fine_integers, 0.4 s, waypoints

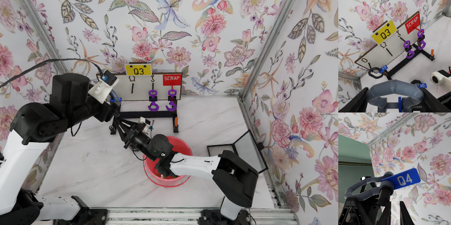R 257 127 361, 53 77 34, -24 53 -82, 13. L 292 147 451, 83 -25 -49, -46 -80 -38, 75. Camera -130 -55 880, 64 0 -77, 0 -100 1
25692,12739,36101,-10356,6487,-751,1266,29246,14659,45122,-24678,9595,-15390,7475

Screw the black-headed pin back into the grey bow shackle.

24923,11936,36270,-10260,6328,-793,3600,28537,14162,43868,-25100,10201,-14851,3314
